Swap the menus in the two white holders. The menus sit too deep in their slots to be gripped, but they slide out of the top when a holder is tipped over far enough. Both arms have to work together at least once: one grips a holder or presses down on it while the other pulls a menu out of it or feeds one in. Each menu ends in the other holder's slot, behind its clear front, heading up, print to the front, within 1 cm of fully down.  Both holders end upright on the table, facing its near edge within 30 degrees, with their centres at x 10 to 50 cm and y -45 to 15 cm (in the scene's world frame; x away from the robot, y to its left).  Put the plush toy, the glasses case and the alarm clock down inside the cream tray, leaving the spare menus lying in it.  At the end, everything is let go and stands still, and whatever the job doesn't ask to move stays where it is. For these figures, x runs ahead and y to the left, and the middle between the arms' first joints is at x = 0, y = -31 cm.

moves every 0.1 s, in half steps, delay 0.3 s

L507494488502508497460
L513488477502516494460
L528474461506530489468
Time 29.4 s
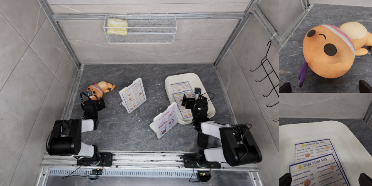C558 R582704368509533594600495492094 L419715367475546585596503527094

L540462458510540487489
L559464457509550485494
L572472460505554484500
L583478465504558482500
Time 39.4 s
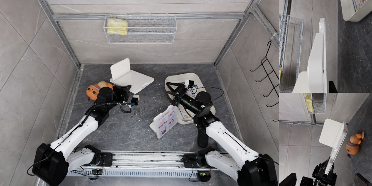C558 R532658353426504567506600500081 L486668360560526576504593464014

R499460502511502506500 L500356503549500485490
R497462500511502506500 L500356503549500485490
R479460507509500512500 L502358501553502491490
R466466511503496515500 L504376501551502496490
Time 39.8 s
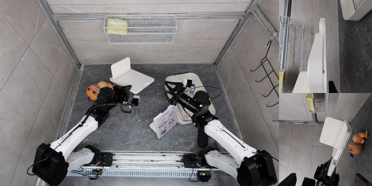C558 R530657353425502566503600500081 L486667360560526576502594466014

R461474515499496517500 L506410499543502500490
R471484515497498513500 L506444502530500503490
R479486514500500510500 L506462502526500505490
R483486515 L505462504526498505490
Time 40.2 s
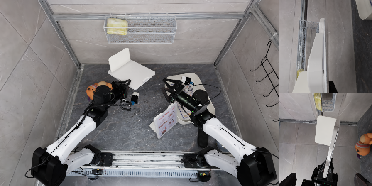C558 R526652354425496565498600504081 L486654360560513579502598482014

R485490516 L505460504526498505490
R486496515 L505458504525498504490
R487498513 L504456505526498502490
R486500512 L504454505526500502490
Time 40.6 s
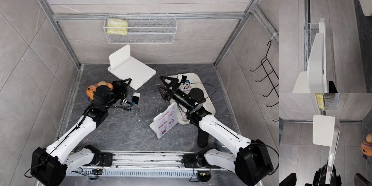C558 R522650357424493565493600503081 L487653360560511579496599489014

R485500513 L504454505526500502490
R488500509 L505454504522500497490
R494502505 L505456504519500495490
R498504503 L505458504518500494490
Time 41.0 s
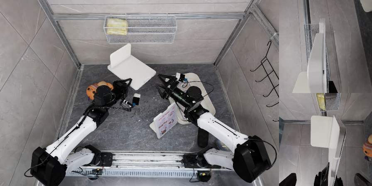C558 R520649359425492565493600504081 L487652360560511579490599494014

R499504502 L504460505516500492490
R499504502 L504460505515500491490
R499504502 L504462505515500491490
R499504502 L502470504511500493490
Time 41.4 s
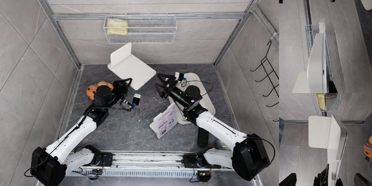C558 R519649359425492565493600504081 L488652360560510580487599497014

L502482504506500495490
L500494503
hold
L502506501
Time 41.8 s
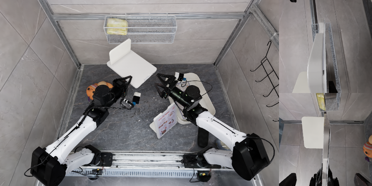C558 R519649359425492565493600504081 L488647360560503580490599503014

L500506500
L500506500
L500504500
L500504500
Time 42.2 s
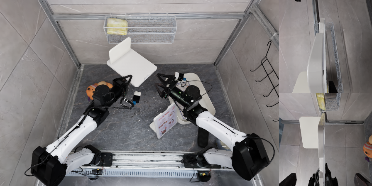C558 R519649360425492565493600504081 L488646361560502580491600504014

R496502505 L502486497509500512490
R494504508 L506468495518500522490
R493504509498502499500 L510450490528500532490
R493504509 L513444487533500539490
R496498505 L514452485532498543490
R499500504 L514464485530496546490
L507488491519496538490
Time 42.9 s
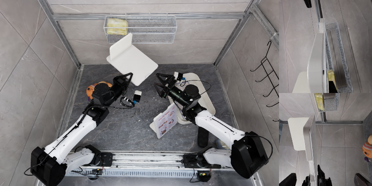C558 R519650361425493565493600503081 L489641360560499580486598511014

L502508497508496526490
L498524503499496517490
L498526503495496514490
L492544507483498499490
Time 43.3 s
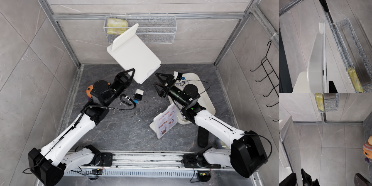C558 R518650361425493566493600503081 L492630357561494579471591530014

L486562512473500486490
L483578515464500475490
L482586516461500469490
L488562509470502474490
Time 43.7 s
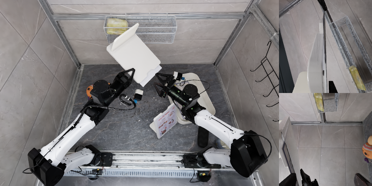C558 R518650361425494566493600502081 L492630358561495579467589531014

L493540502476504472490
L497528500484504472490
L497530500484504472490
L497532500486504476490
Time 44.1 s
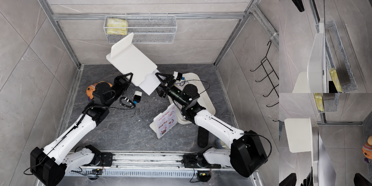C558 R518650361425493566494600502081 L489641360558503581476596513014

L497524500489504481490
R505498494 L498516499493504487490
R510500490 L500510497497504490490
R514500488 L500510497498502493490
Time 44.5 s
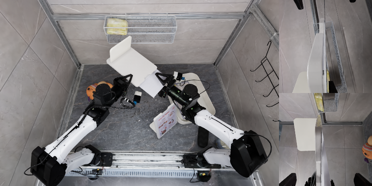C558 R518650361425493566494600503081 L488645360559503581485599507014

R518502484 L498510499
R515508487 L498512499
R512518491 L498512499
R506522495 L500506500
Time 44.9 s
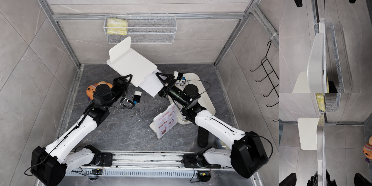C558 R518649361425492566493600504081 L488645360559503581489599504014

R506524495
R508524496 L501496498
R508524496 L500496500
R507518498
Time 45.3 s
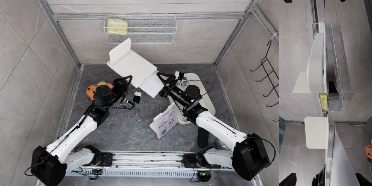C558 R519647360425491566492600505081 L488647360559503581491600503014

R506508499
R503504500
hold
R500504500
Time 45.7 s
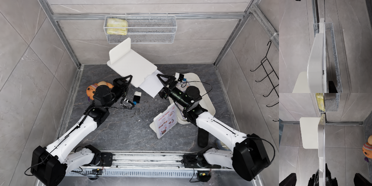C558 R520650359425493566493600504081 L488646360559502580491600504014

hold
hold
hold
hold
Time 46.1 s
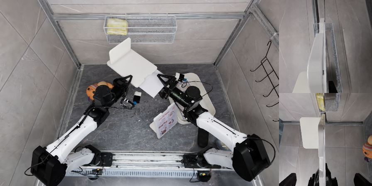C558 R520650359425493566493600504081 L488646360559502580491600504014

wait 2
R500500500502502501460
R500500500502502501460
R500500500502502501460
R498496499502500501460
R498494499502500501469
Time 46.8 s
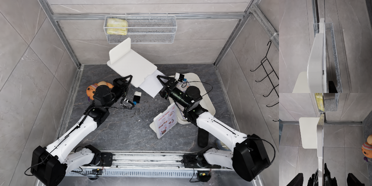C558 R520650359425493566494600503062 L488646360559502580491600504014

R500494500502500501492
hold
hold
hold
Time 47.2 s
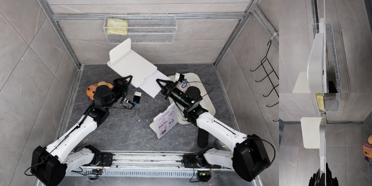C558 R520650359425492566492600503000 L488647360560503580491600503014

R502502497 L496496502
R509504492 L494496505
R522506482 L486496512
R533508470 L478494518
R545510462 L471492528
R552510456 L467492533
R557510453 L466488534
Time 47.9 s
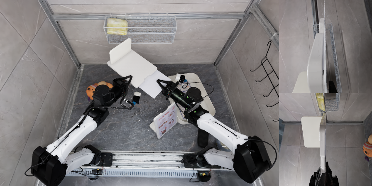C558 R521650358425492566492600503000 L488647360561503579491600503014

R558508449 L465486536
R555506449 L466484534
R551508451 L467486533
R548522487495502496500 L480492522497502498490
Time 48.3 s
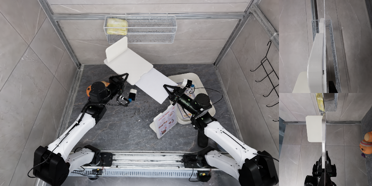C558 R530652350426492567492600503000 L482647365560503580492600503014

R544546522489506494500 L496494512494506495490
R543566549483508492500 L510494500491510493490
R526558538485504493500 L512492497492510494490
R523544538488506496500 L510498500486508489490
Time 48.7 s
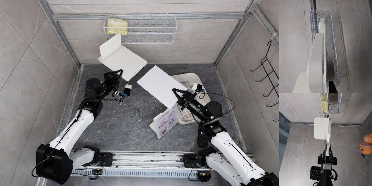C558 R539650344428489568492599507000 L476647370557503582492600502014

R525530542495510496500 L506506505478508486490
R535538560494514495500 L505512506472508484490
R528526549495512496500 L505510504477506487490
R524520551498514499500 L506512502475508486490
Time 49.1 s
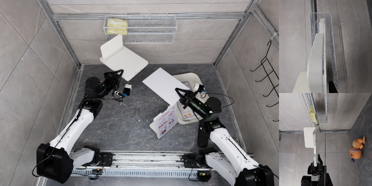C558 R545660351432499573496600498000 L477647370560504580495600499014

R521512557501516498500 L507512501475508483490
R529520573500522497500 L508512503472510481490
R527508559501520498500 L508508503478508486490
R526504561504522498500 L508508503475508486490
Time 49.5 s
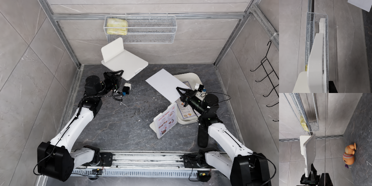C558 R550669360437507577500600490000 L476649371562509578503599487014

R525510565505524496500 L507508501474508485490
R525524578502528497500 L506510502471510482490
R521516562504522498500 L507508501478508486490
R520516559504522498500 L507512501475508486490
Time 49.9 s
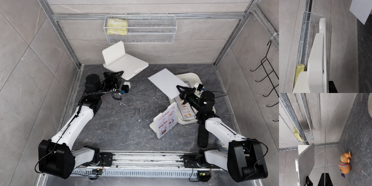C558 R553676368444513582501599486000 L477652372564512576510596475014

R517516559507524498500 L510514500474510485490
R517532569505526496500 L509514502471510482490
R511524551504520498500 L507510501477508484490
R511524551506520499500 L508512499475508483490
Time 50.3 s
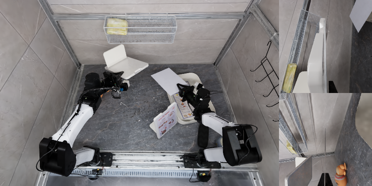C558 R556684377454517587503598482000 L476654373567516573517592465014

R513522555508522499500 L510512497475510483490
R512540565507524498500 L508514499471512482490
R510530549504520498500 L508510499475510486490
R510524543506520499500 L508514499471510482490
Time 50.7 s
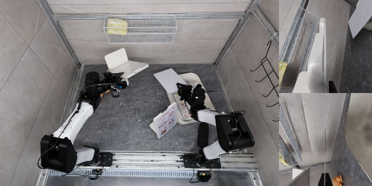C558 R558692383462521590504598479000 L476656374569518570522587456014

R508516545508520499500 L510518497464512477490
R503510538507514501500 L510526500458514472490
R503508522504510501500 L510532500452516470490
R501492511506506502500 L511534499451516469490
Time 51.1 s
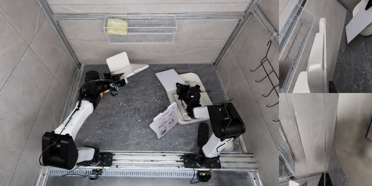C558 R560701390472523593504597477000 L476659374572520566528578445014

R499488512506504502500 L514530495451518469490
R497490510506502502500 L515528494452518468490
R495492509 L513528493452518468490
R495496506 L513530493450518466490
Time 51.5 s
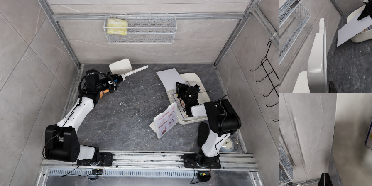C558 R561703393476523594505597478000 L476664376577523559536561430014

R496500505 L513530493451518465490
L515528494453518466490
L513528493454518464490
L515534491453520466490
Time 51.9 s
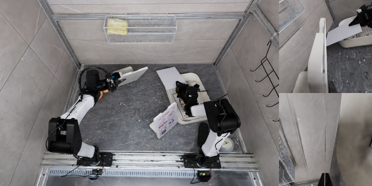C558 R561702394477520595504598480000 L476671377583524551540538417014

L513538490451520465490
L511548489449520465490
L511556486447520464490
L511562483450520466490
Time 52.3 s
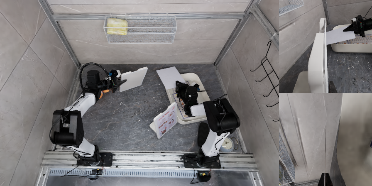C558 R560702394477520595504598480000 L477676379588520544541515410014

L510566477454518472490
L510560475458518475490
L508548476465516480490
L507540478473514486490
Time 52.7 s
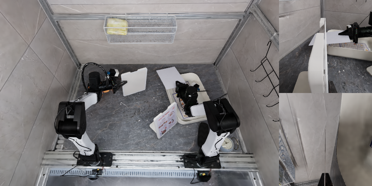C558 R560702394477520595504598480000 L477683381592514537538492408014

L507540478477512490490
L506542476478510493490
L504546478478510493490
L504548478476508494490
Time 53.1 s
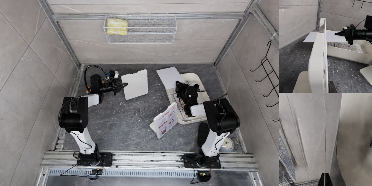C558 R560702394477520595504598480000 L478688381594509533534482408014

L504550478476508494490
L503546477475508496490
L504540478477508497490
L503536480477508497490
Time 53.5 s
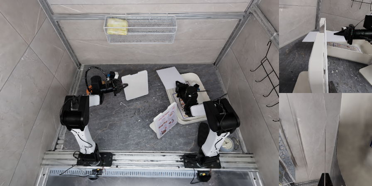C558 R560702394477520595504598480000 L478690381595508532532481407014

L503534480477508497490
L503534480477508497490
L503534480477506497490
L503532480478506498490
L502526484481504498490
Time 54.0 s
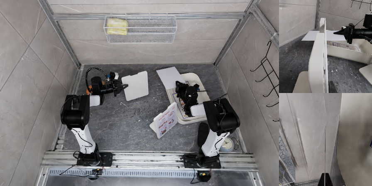C558 R560702394477520595504598480000 L478691381595507531532480407014

L502516491488504499490
L501508496493502499490
hold
hold
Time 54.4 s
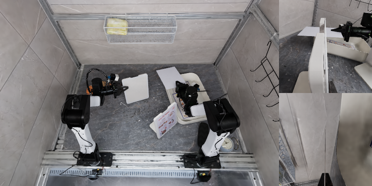C558 R560702394477520595504598480000 L478694379596508528530474408014

hold
R500510500 L500502500497500500531
R499518502 L500502500497500500531
R499530504 L500502500497498500524
R497534508 L499502504
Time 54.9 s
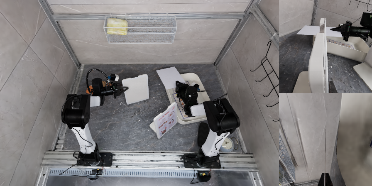C558 R560702394477520595504598480000 L478695378596508527529472408016

R498526509 L498502506
R498514509506500502500 L499502504
R498508503502500501540 L499500504
R500506500500500500540 L499500504
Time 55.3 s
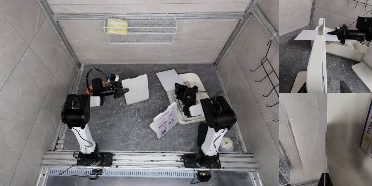C558 R560709395477523595504597478000 L478695377596508526527471408043

R501502498500500500540
R500500500502500501540
R500500500502500501540
R500500500502500501528
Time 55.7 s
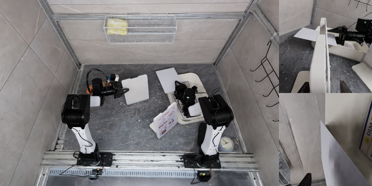C558 R560710395477521595504598479039 L478695378596509527528471409043

R500496500502500501512
R500494500
R501496498
hold
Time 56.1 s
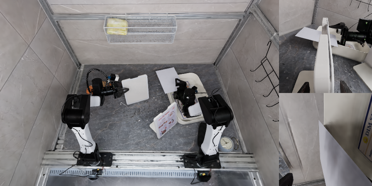C558 R560710395477521595504598479091 L478696378596509528530471409043

hold
R506496476 L490498497500502503500
R510494455 L478496493
R518488428 L465494490501502506500
